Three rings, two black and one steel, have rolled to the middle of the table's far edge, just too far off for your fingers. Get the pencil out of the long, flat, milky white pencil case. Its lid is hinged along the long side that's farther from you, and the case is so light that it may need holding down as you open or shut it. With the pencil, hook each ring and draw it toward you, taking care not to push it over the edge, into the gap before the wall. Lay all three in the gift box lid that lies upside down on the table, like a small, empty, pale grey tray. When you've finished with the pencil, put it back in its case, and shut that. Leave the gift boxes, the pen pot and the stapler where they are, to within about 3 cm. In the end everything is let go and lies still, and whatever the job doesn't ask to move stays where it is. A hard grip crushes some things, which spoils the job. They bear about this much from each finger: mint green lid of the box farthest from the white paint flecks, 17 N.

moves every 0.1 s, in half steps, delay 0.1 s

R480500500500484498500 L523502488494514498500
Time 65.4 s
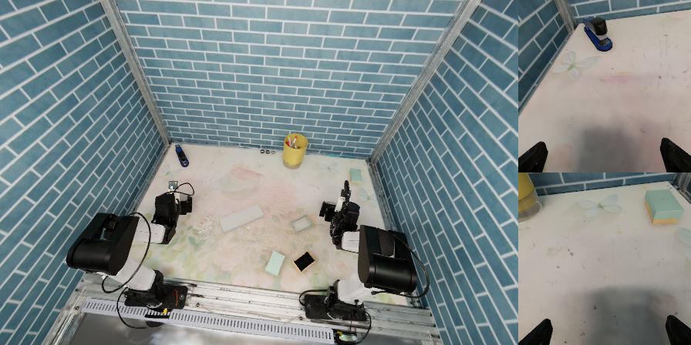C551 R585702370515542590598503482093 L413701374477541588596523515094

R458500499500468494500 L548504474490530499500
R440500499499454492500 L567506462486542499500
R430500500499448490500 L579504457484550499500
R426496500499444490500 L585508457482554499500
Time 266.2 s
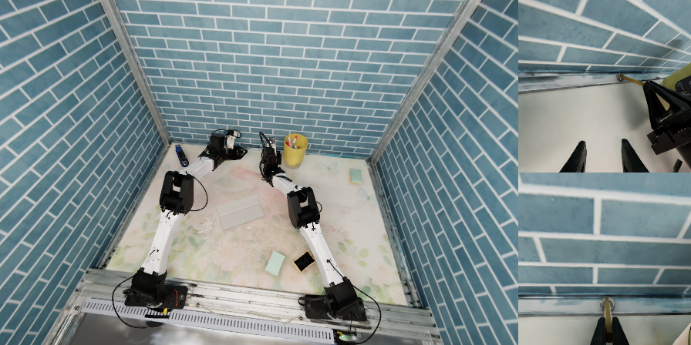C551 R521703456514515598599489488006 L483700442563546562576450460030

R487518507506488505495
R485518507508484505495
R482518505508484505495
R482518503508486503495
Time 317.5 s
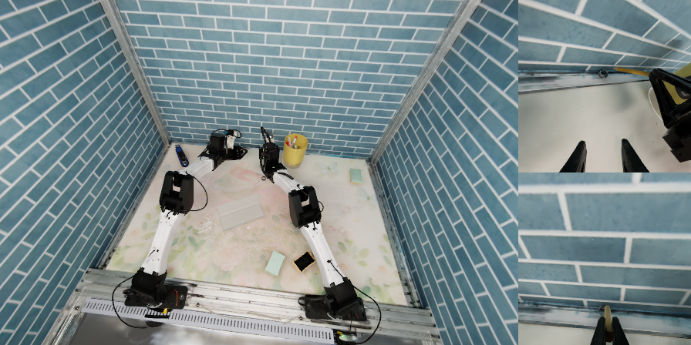C551 R514694458499513599600498501006 L483700442563546562576450460030

R485516491494504498495
R494520495494504496495
R504526498494504496495
R508532499494504496495
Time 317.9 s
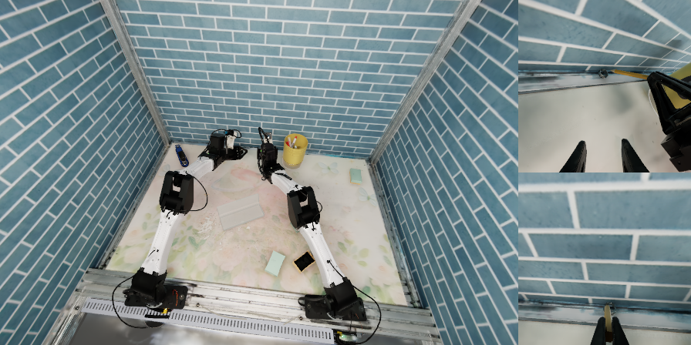C551 R512694457500513599600499501006 L483700442563546562576450460030

R508538499492504497495
R508538499492504497495
R508542499492504497495
R510548499490504495495
R510550499490504495495
R510554499490504495495
R508560499490504495495
R508560497490504495495
R508558497490504495495
R508560497490504495495
R506560498490504495495
R506560498490504495495
R506560498490504495495
R508558497490504495495
R506550498490502495495
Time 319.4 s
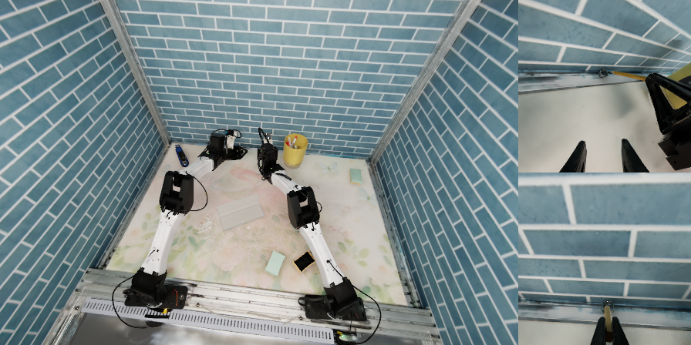C551 R512697457501514599600498499006 L483700442563546562576450460030

R502530498494500496495
R500506500
R500504500
hold
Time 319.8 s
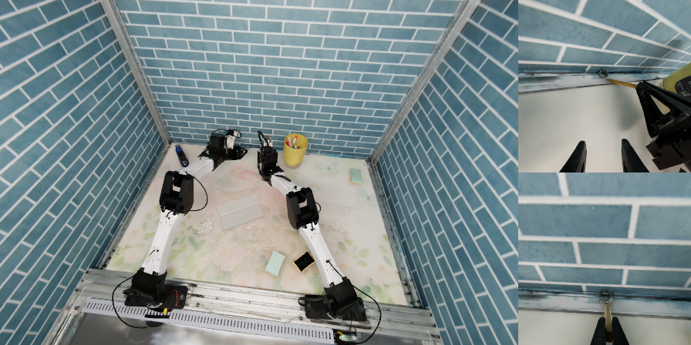C551 R513701456502517598600497499006 L483700442563546562576450460030

hold
R498504500
R498504500
hold
R498504498
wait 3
R498500500
R496496500502498502495
R496492500
R494490502504496502495
R496490502
R496490502
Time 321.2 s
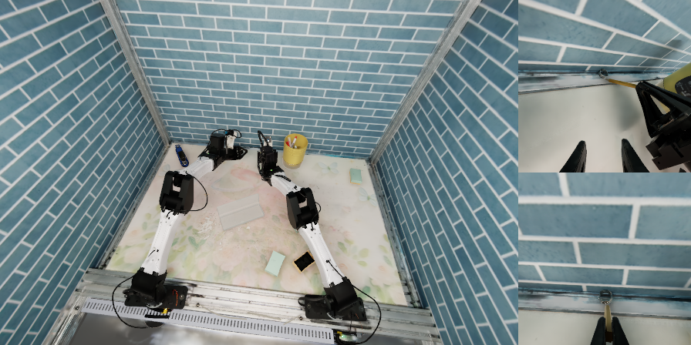C551 R513701456501517598600497499006 L483700442563546562576450460030

R496490500
R496490500
R496488500
R498490500
R498490502
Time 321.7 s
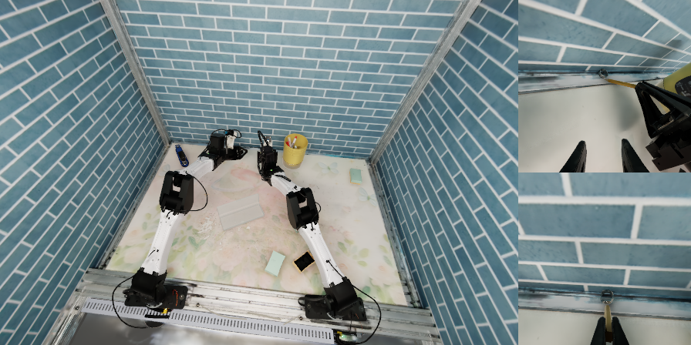C551 R512701456501517599600497500006 L483700442563546562576450460030

R498490502
R498488500
R500490500
R502490502
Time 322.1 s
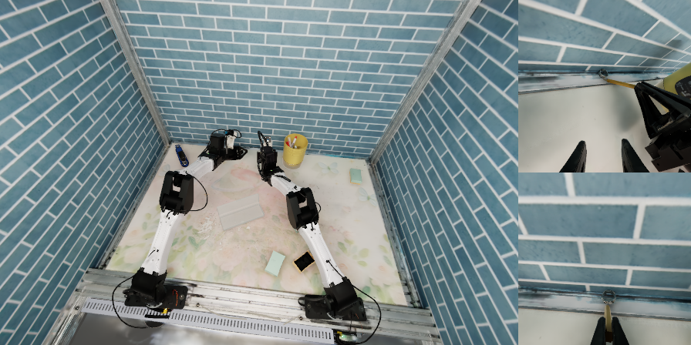C551 R512701456500517599600497501006 L483700442563546562576450460030

R502490502
R500490500
R500490500
R502492502
R506492502
R506492502500502500495
R508492503
R508492503
R508492503
R508492503
R508492503
R508492503
R506490504
R506490502
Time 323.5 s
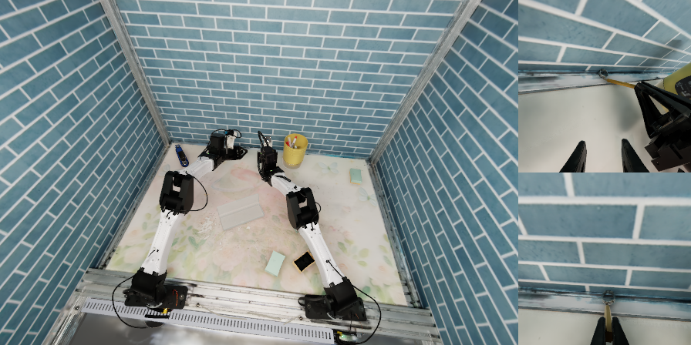C551 R512701457500516599600497501006 L483700442563546562576450460030

R504492502
R502492502
R502492502
R500492500
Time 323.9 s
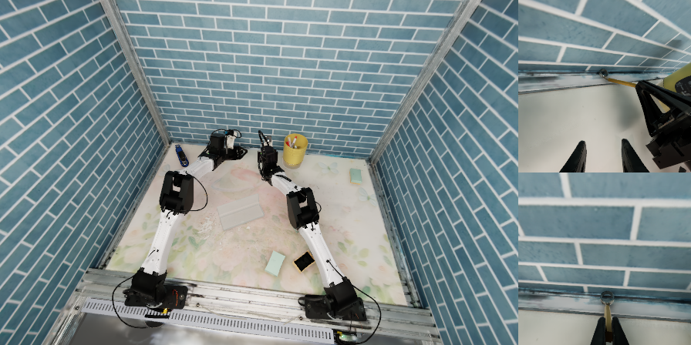C551 R513701457500517599600497501006 L483700442563546562576450460030

R500494500
R500494500
R500494500
R500494500
R500494500
R500496500
R500496500
R500496500
R500496500
R500496500
R500494500
R500492500504500502495
R498492502
R500490502
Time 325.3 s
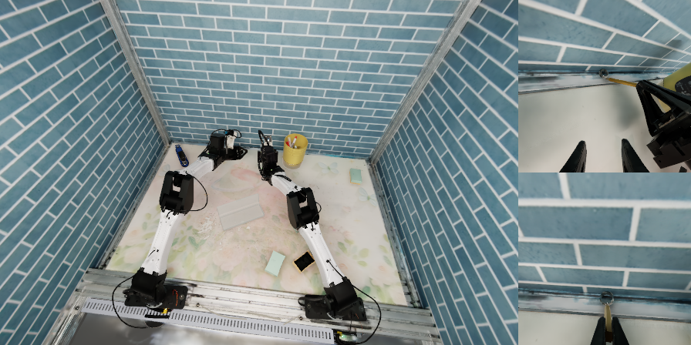C551 R513701457500517599600497500006 L483700442563546562576450460030

R498488502
R498486502
R498486502
R498486502
R498486502
R498486502
R498486502
R498486502
R498486502
R498486502
R498486502
R498488502
R498488502
R498488502
R498490502
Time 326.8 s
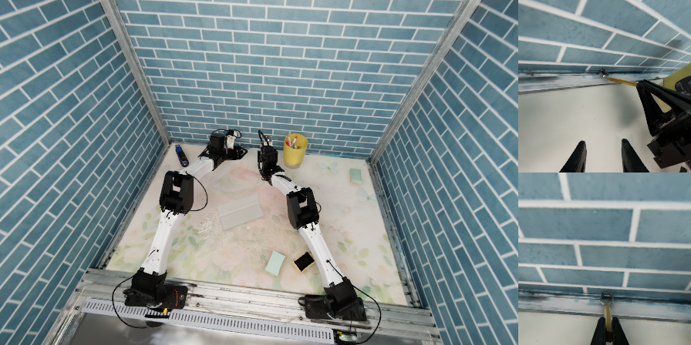C551 R513700457500517599600497500006 L483700442563546562576450460030

R500490502
R500492502
R502494502
R502494502
R502494502
R502496502
R502496502
R502496502
R502496502
R502496502
R502496502
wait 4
R502496502
R502496502
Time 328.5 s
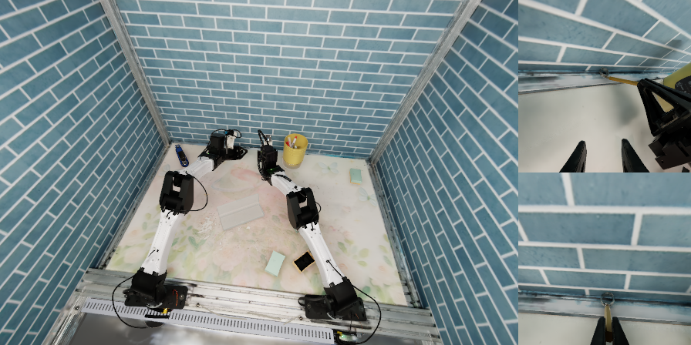C551 R512699457500516599600497501006 L483700442563546562576450460030

R502494502502502502495
R502492502
R502494502
R502494502
R504496502
R504498502
R504498502
R504498502
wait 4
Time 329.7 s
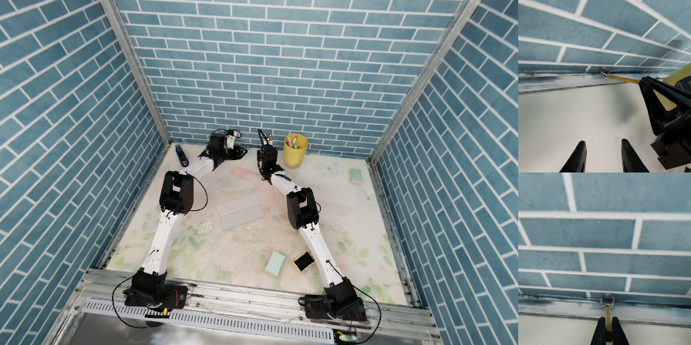C551 R512698457500516599600497501006 L483700442563546562576450460030

hold
R504502500
R504502500
R504502500
R504502500
R504504500
R504504500
R504504500
R504504500
R504504500
R504506500
R504506500
R504508500
R504514500
R506516502498500498495
R506520502
R506524502
R508526501
R508530501496498498495
R508532501
R508534501
R510536503494498498495
R510536501494498496495
R510536501494498496495
R510536501494498496495
R510538501494498496495
R510536501494498496495
R510536501494498496495
R510538501494498496495
R510536501494498498495
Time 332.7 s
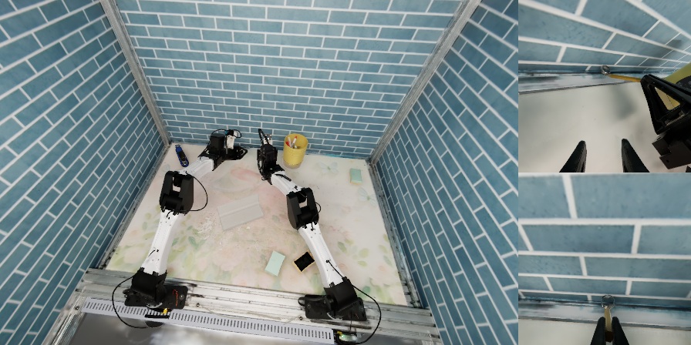C551 R512697457500514599600499501006 L483700442563546562576450460030

R510536501494498498495
R510536501494498496495
R510536501494500496495
R512536501494500496495
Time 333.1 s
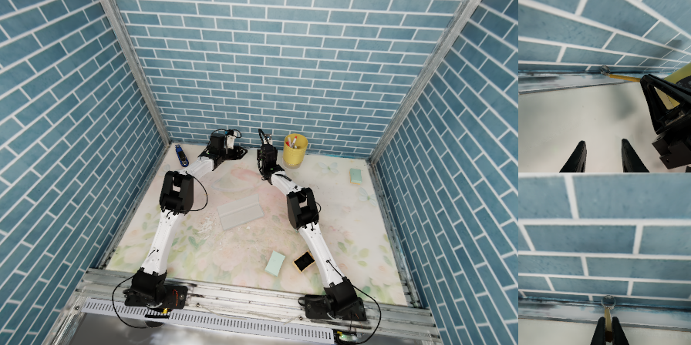C551 R512697457499514599600499502006 L483700442563546562576450460030

R512536501494500496495
R512536501494500496495
R512536499494502496495
R512536499494502496495
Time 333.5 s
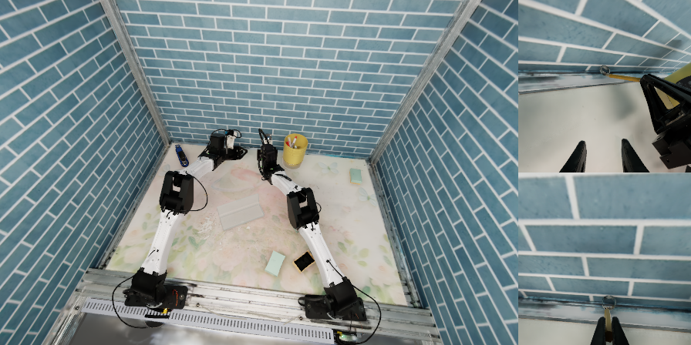C551 R512697457498514599600499502006 L483700442563546562576450460030

R512536499494502496495
R512536499494502496495
R512536499494502496495
R514536499492502497495
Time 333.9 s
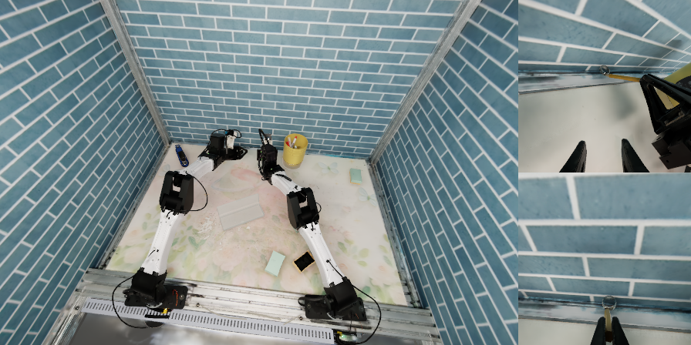C551 R511697457498513599600500503006 L483700442563546562576450460030

R514536499492502495495
R514536499492502495495
R514536499492502495495
R512534499492504495495
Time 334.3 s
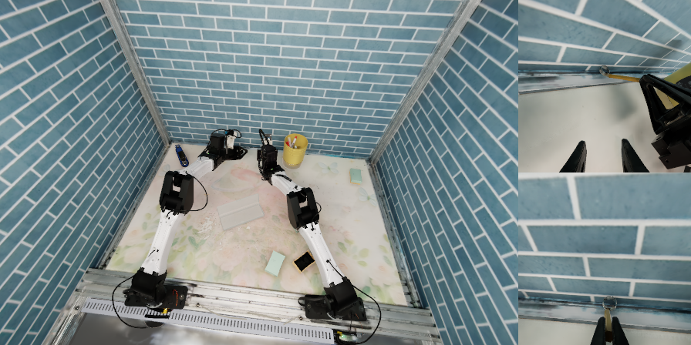C551 R511697457497513599600500503006 L483700442563546562576450460030

R498540494488500495495
R461546483486492495495
R440538481486488495495
R442528483488488497495
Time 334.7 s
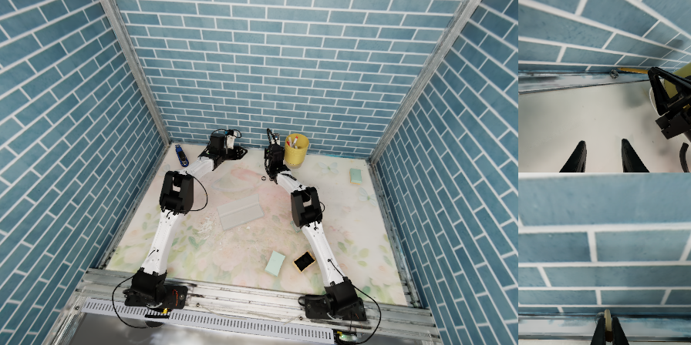C551 R521698460504511599600499496006 L483700442563546562576450460030

R461520487490490497495
R488510495494496498495
R506504502
R508504503
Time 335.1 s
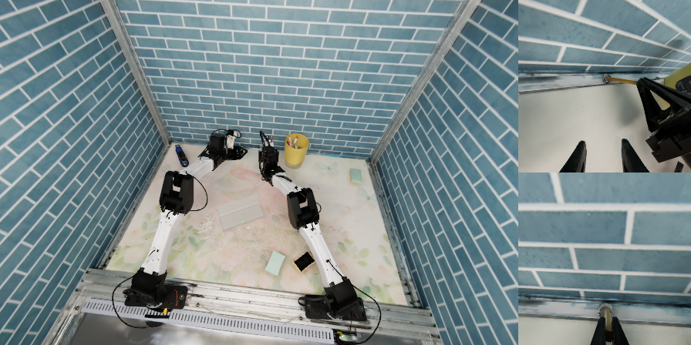C551 R514701458501514599600498500006 L483700442563546562576450460030

R506504502
R504506502
R502504500
R502504500
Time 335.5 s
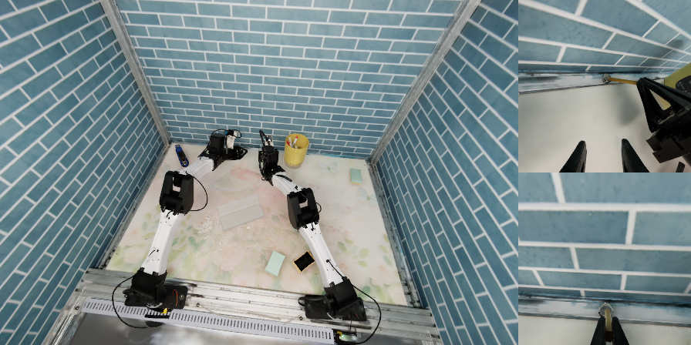C551 R514700458500515599600497500006 L483700442563546562576450460030

R502508500498498500508
R502510498
R502512498
R502514498
R502516498
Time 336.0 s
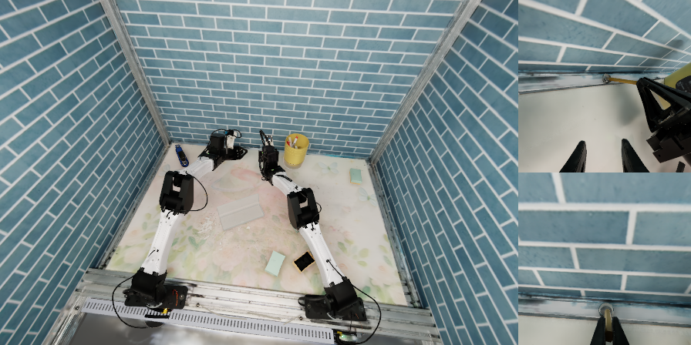C551 R514700458500515599600497500006 L483700442563546562576450460030

R502518498
R502518498
R502518498
R502516498
R502516498
R502516498
R502516498
R502516498
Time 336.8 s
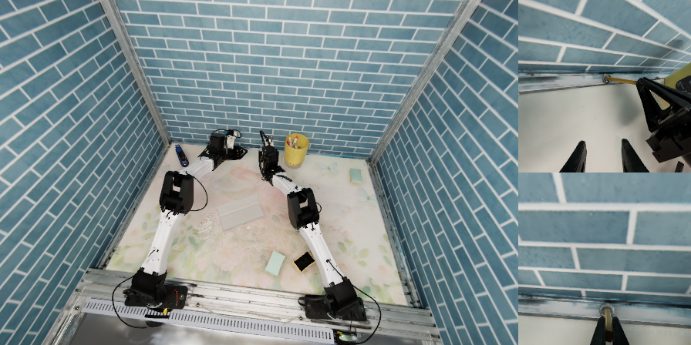C551 R514701458499515599600498501006 L483700442563546562576450460030

R502514498494502498500
R502514498494502498500
R502512498494502498500
R502512498494502498500
R502512498
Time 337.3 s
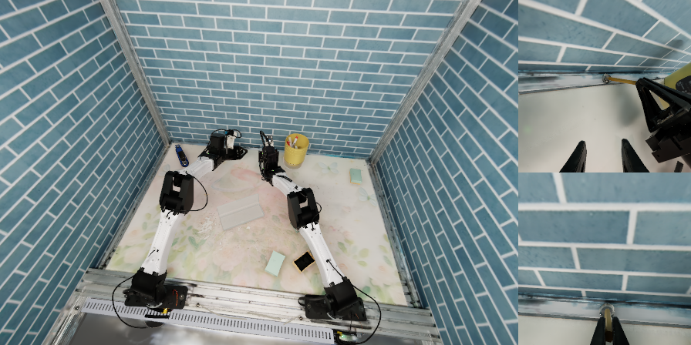C551 R514701458499514599600498501007 L483700442563546562576450460030

R502512498
R502512498
R502512498
R500512498
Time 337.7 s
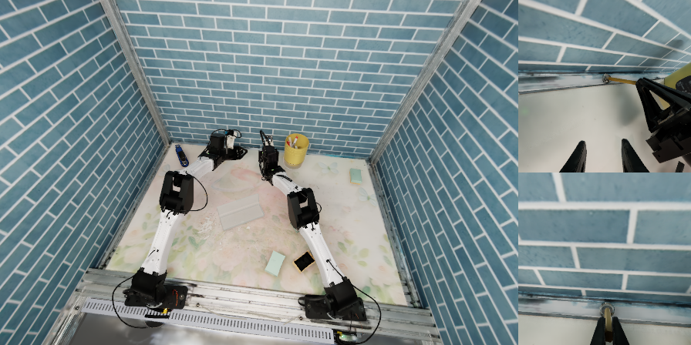C551 R514701458499515599600498501007 L483700442563546562576450460030

R500510498
R500510498
R502510498
R502510500
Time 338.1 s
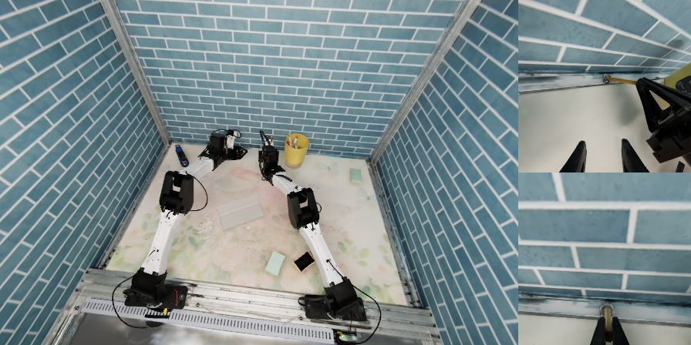C551 R514701458499516599600498501007 L483700442563546562576450460030

R502510500
R502508498
R502508498
R500508498
R502514498
R502518498
R504522500498498498500
R502524500
R502526502502496498500
R502528502502494498500
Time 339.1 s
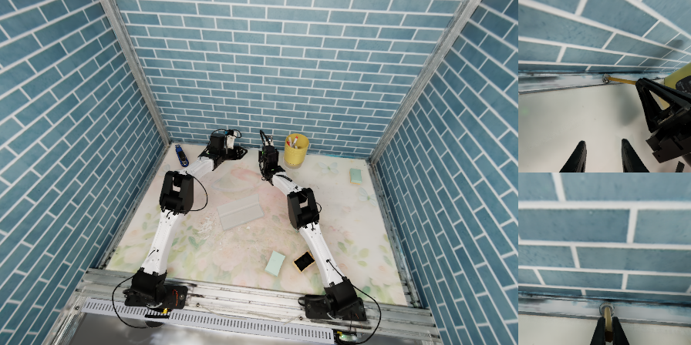C551 R514701458499516599600498501007 L483700442563546562576450460030

R504526504504492498500
R506522505506492498500
R507510509508490497500
R509494511512490499500
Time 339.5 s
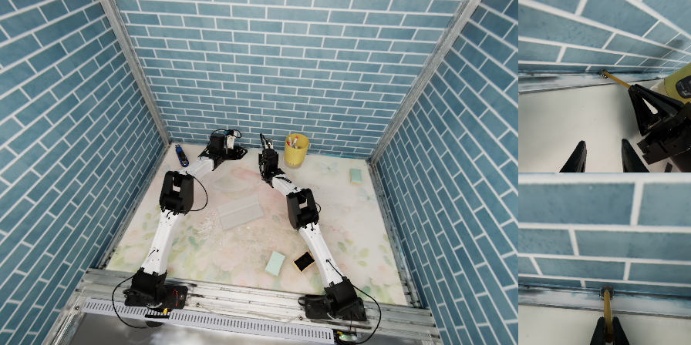C551 R513706457498516599600498502007 L483700442563546562576450460030

R509492513514490499500
R511492515514488499500
R511492515514488501500
R513492515514488501500
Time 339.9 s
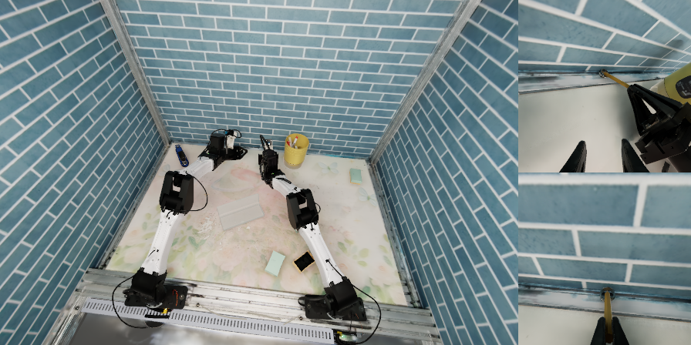C551 R513706458497513599600496504006 L483700442563546562576450460030

R513492515512488501500
R515492513510490501500
R515492513508490501500
R515492513508490501500
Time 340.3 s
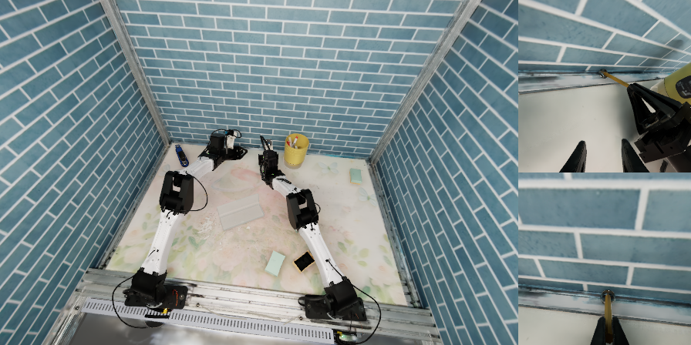C551 R513705458496511599600496505006 L483700442563546562576450460030

R515494513508490501500
R515492511508490501500
R515494511508492501500
R515494511508492501500
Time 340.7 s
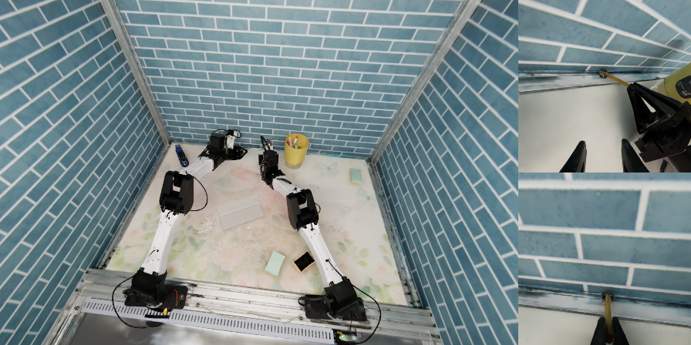C551 R513705458495511599600496505006 L483700442563546562576450460030

R515494511506492502500
R515494511506492502500
R515494511506492502500
R515494511506492502500
R515494511506492502500
R515494511506492502500
R515494511506492502500
R511496509506494502490
R509498507504494502494
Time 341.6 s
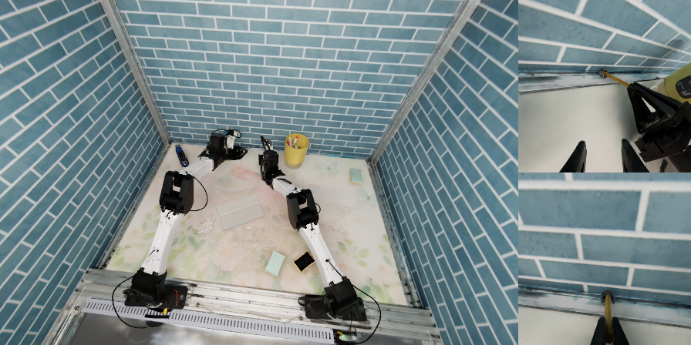C551 R513705458495511599600496505006 L483700442563546562576450460030

R506498505502496500495
R502500502
hold
R502500504
R502500504
R502500504
R502498504
R502496504
R502494504
R502492506504496502495
R502490506
R500490506
R500490506
R500490506
R502490506
R500490506
R500490506
R500490506504496502495
R500490506504496502495
R500490506504496502495
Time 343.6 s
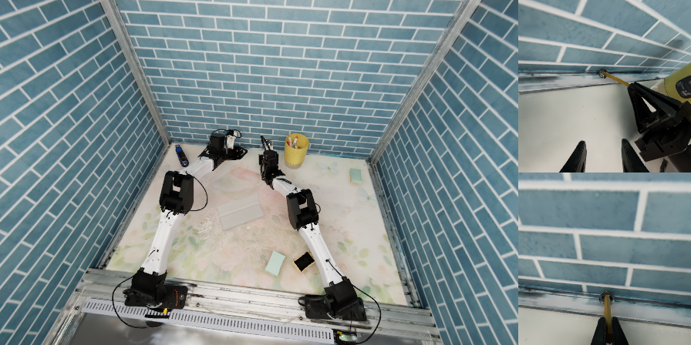C551 R513705458496511599600496505006 L483700442563546562576450460030

R500490506504496502495
R500490506504496502495
R500490506504496502495
R500490506504496502495
R500490504504496502495
R500486504506496502495
R500484504506496502495
R498480504508496501495
R498476504508496501495
R498476504508498503495
R498478504508498503495
R498478504508496501495
R498476504508496503495
R498478504508496503495
R498478504508496503495
R498478504508496501495
R498478504508496503495
R498478504508496503495
R498476504508496501495
R498478504508496503495
R498478504508498503495
R498478504508496501495
R498476504508496501495
R498478504508496503495
R496468504510498503495
R494460504510498503495
R496452504512498503495
R494442504512498503495
R494434504514498505495
R495426506516498505495
R495422506516498505495
R495418506516498505495
R492418503512498505495
R490416497506498505495
R489416493502500506495
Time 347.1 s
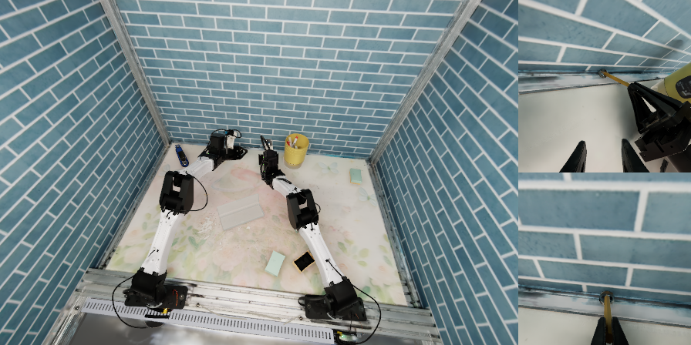C551 R513705458496511599600495505006 L483700442563546562576450460030

R491414491498500506495
R491416491496500504495
R489416489496500504495
R487416487496502504495
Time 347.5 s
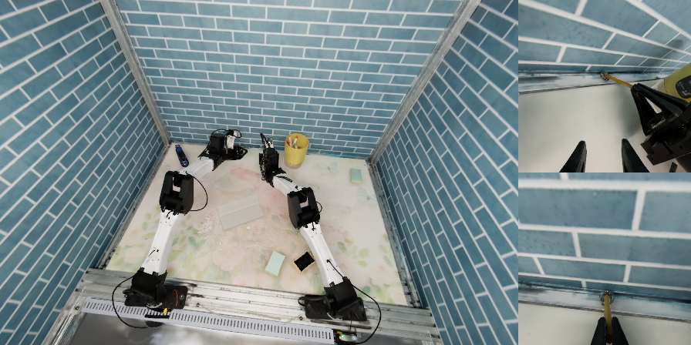C551 R514704457496518598600496504006 L483700442563546562576450460030

R483418487495502506495
R483426489
R483436493502500504495
R484444497504498504495
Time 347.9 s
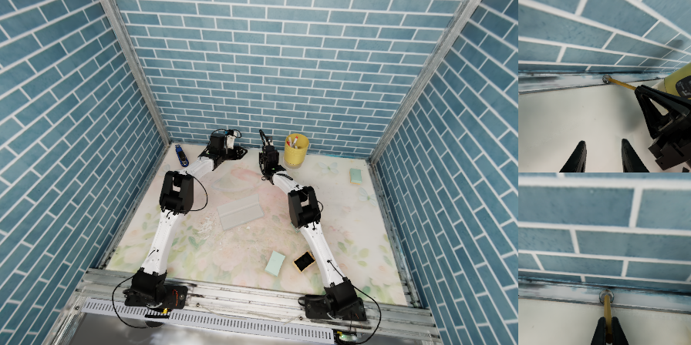C551 R514703456498524597600496503006 L483700442563546562576450460030

R486452499
R488460499504498502495
R490468499
R490468499
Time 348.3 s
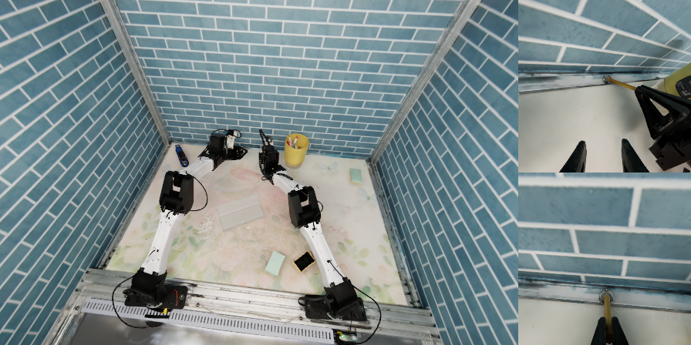C551 R514703456498524597600497502006 L483700442563546562576450460030

R492474499502498502495
R492480499
R494482498
R494488498500498500495
R496494498
R496492498
R494492498
R496492498
R496492498
R496492498
R496492498
R494492498
R496492498
R496492498
R496492498
R496492498
R498492500
R498492500
R498494500
R498494500
R498498500
R500504502
R500506504502500500495
R502510506504500500495
R503510508508500499495
R505510510510498501495
R505514512512498501495
R507514513514498501495
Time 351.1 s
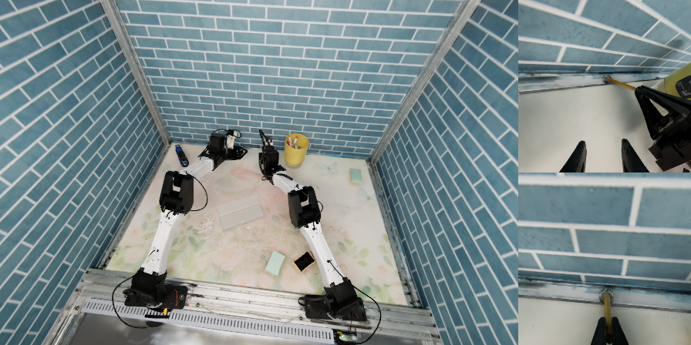C551 R514703455498524597600496503006 L483700442563546562576450460030

R505514514514498501495
R505514516516498503495
R505512516516498503495
R505512516516500503495
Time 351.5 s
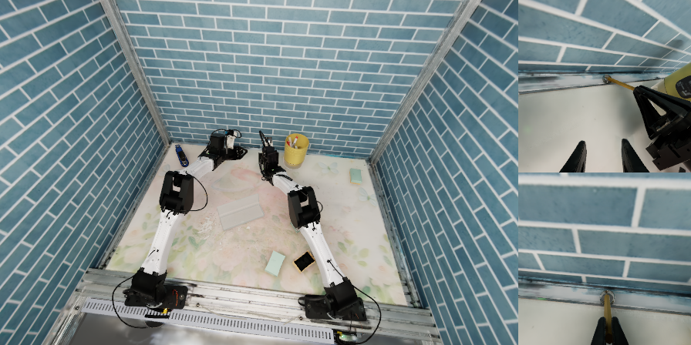C551 R513704456498521598600496503006 L483700442563546562576450460030

R505510514514500503495
R507508511512500503495
R507490511512500503495
R505474512512500503495
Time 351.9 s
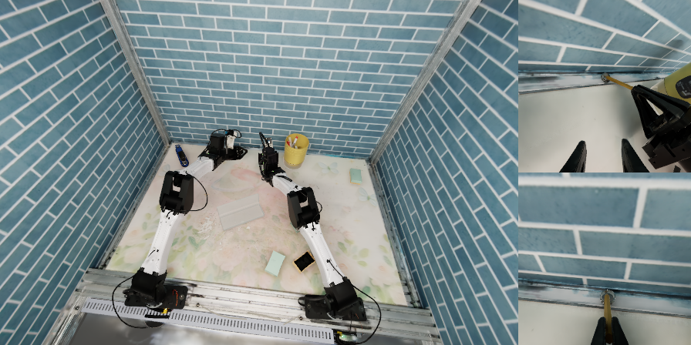C551 R513704456497519598600496504006 L483700442563546562576450460030

R505460512514500503495
R505446512514500505495
R507434511514500505495
R507424511514500505495
R507418509514500505495
R507414509516500505495
R507414511519502507495
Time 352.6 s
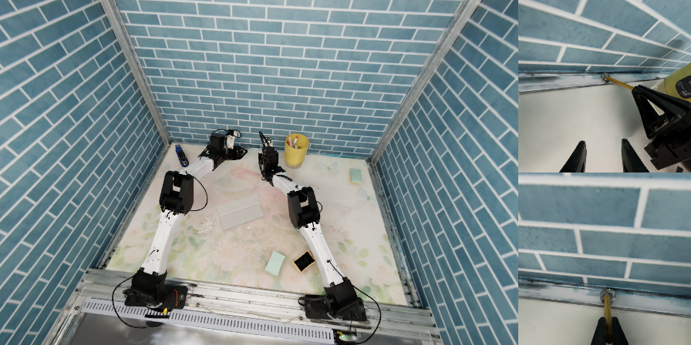C551 R513704456497521598600495504006 L483700442563546562576450460030

R507416513521502506495
R507416515523502506495
R507416515523502506495
R507416515523502506495
R507416515523502506495
R507418515523502506495
R505418514523502506495
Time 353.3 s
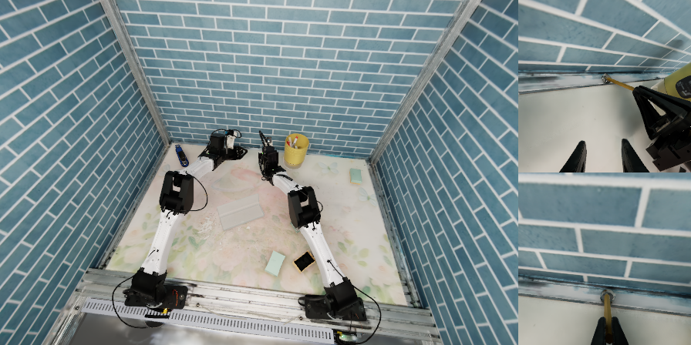C551 R513704456496522597600495505006 L483700442563546562576450460030

R505420514521502508495
R503422514521502508495
R499428512521500508495
R497444508517500507495
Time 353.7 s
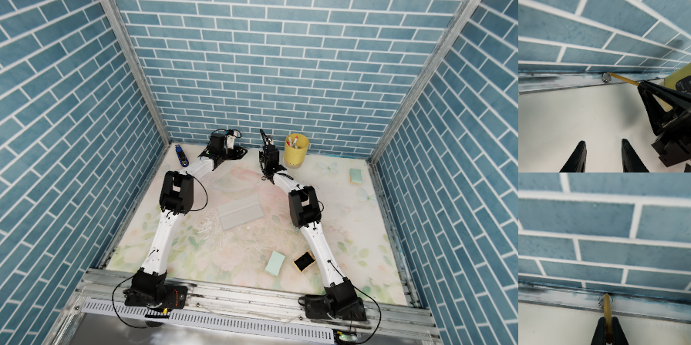C551 R514701456497521598600495505006 L483700442563546562576450460030

R496468504512500505495
R496490502
R498506500
R498512498
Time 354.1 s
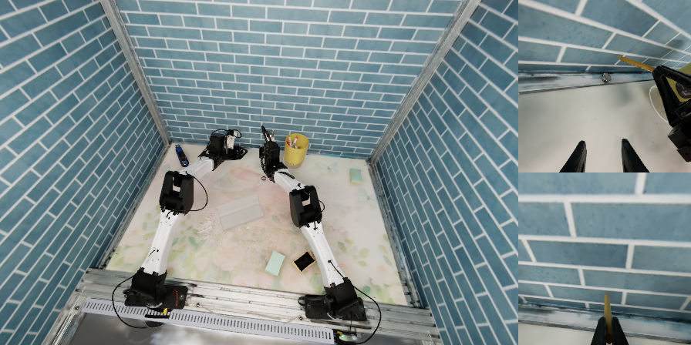C551 R514692458496512599600498504006 L483700442563546562576450460030

R498516498
R498516498
R498518498
R498518498
R500518498
R500518498
R500516498
R500518496
R501518492494500498495
R501518488494500500495
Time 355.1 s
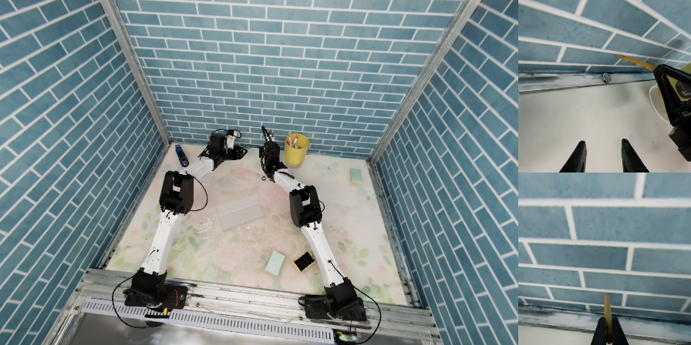C551 R514692458496512599600498504006 L483700442563546562576450460030

R499506486
R499480488500500504495
R497454490504502506495
R500446496509502507495
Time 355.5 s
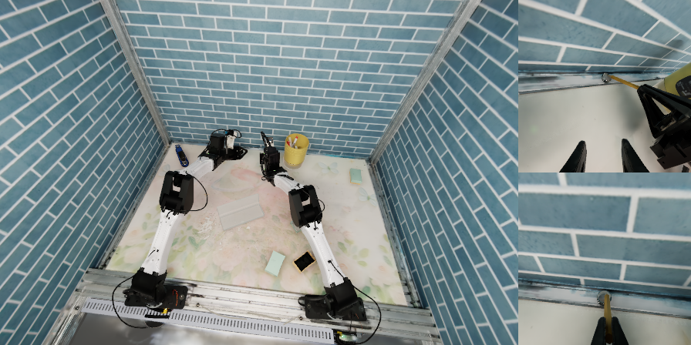C551 R515702455497520598600495504006 L483700442563546562576450460030

R498452500508502505495
R498472500506502504495
R498490498502502502495
R498500498500502502495
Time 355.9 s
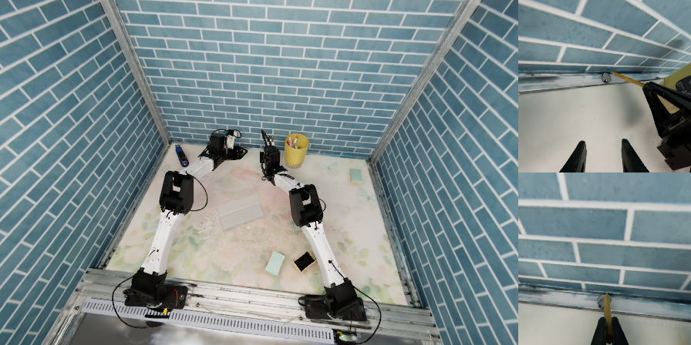C551 R515700455497518598600496504006 L483700442563546562576450460030

R498508498
R500516498498500502495
R498524498496500500495
R500532496
R500538496
R500544496494500498495
R500546496492500499495
R500548496492500499495
R500552496492500499495
R500554496492500499495
R500556498492502499495
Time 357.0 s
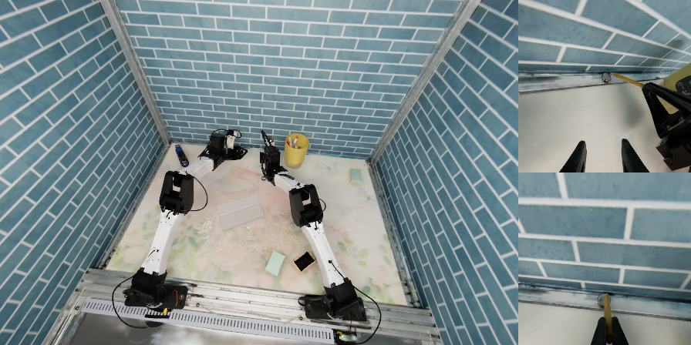C551 R515700455497518598600496504006 L483700442563546562576450460030

R500554500494500498495
R500548502
R498538504
R498528506500500500495
